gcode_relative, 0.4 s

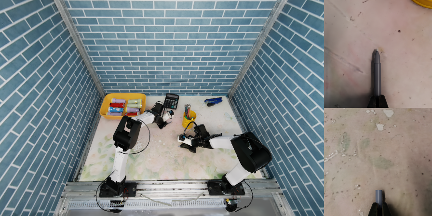R 251 -84 14, 12 70 -71, 99 -16 0, 6. L 430 26 14, 25 -45 -86, -88 -47 -1, 6. Camera -126 64 883, 64 -1 -77, -2 -100 0

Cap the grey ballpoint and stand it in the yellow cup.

T1 G91 G1 X4.4 Y-1.5 Z17.6 A-1.9 B-3.0 C1.0 S0.0
T2 G91 G1 X-23.7 Y6.6 Z16.2 A1.1 B5.0 C-4.0 S0.0
